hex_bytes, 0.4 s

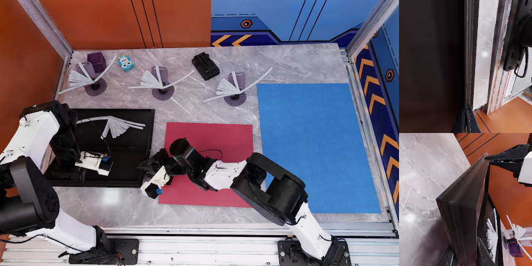R -200 809 226, -94 33 2, -27 -81 52, 23. L -376 768 181, -1 89 -46, -2 -46 -89, 3. Camera 863, -2 92 40, 100 2 0

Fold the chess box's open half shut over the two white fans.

800800800800800800CDA7FD8207318578027F4BEC
